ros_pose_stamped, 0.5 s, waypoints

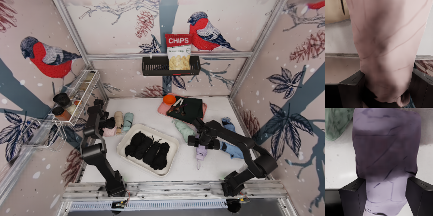R 226 -182 60, 0 0 -100, -17 -98 0, 38. L 337 480 117, 8 37 -93, -100 2 -8, 38. Camera -131 62 875, 65 0 -76, -1 -100 -1
right_pose: {position: {x: 0.2260, y: -0.1821, z: 0.0603}, orientation: {x: -0.996, y: 0.087, z: 0.000, w: 0.000}}
right_gripper: {position: 0.0377}
left_pose: {position: {x: 0.3375, y: 0.4796, z: 0.1168}, orientation: {x: -0.691, y: 0.697, z: 0.102, w: 0.161}}
left_gripper: {position: 0.0383}

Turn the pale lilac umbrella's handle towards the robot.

right_pose: {position: {x: 0.2080, y: -0.1679, z: 0.0323}, orientation: {x: -1.000, y: -0.003, z: 0.001, w: 0.001}}
right_gripper: {position: 0.0103}
left_pose: {position: {x: 0.3971, y: 0.4709, z: 0.1119}, orientation: {x: -0.960, y: 0.241, z: 0.029, w: 0.142}}
left_gripper: {position: 0.0102}
